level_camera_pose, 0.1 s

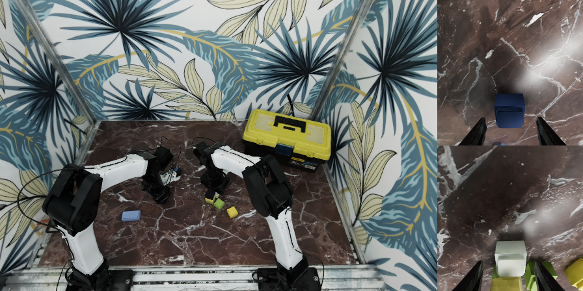R -4 850 445, 1 100 -2, 84 -2 -54, 55. L -228 847 413, -1 100 -1, 72 0 -70, 57. Camera 881, 1 78 62, 100 -1 0
R499713361501600498584498446055 L443712353499600499572500430057

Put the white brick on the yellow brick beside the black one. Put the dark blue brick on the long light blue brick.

R499715362501600498584498446056 L443714354499600499572500430058
